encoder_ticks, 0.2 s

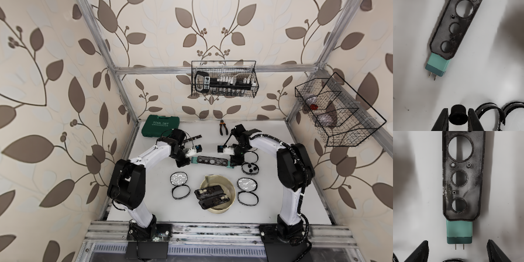R joints 21 114 83 -51 -14 -60, 354 -114 67, 4 29 -96, 99 -14 0, 61. L joints -22 96 68 -45 13 49, 325 137 106, 20 -31 -93, -94 -32 -9, 20. Camera -145 48 887, 66 4 -75, 1 -100 -4
2287,3344,2990,1466,1887,1370,61,1800,3144,2824,1534,2192,2608,20

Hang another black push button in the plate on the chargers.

2235,3290,2946,1469,1881,1290,60,1766,3212,2898,1496,2145,2635,17
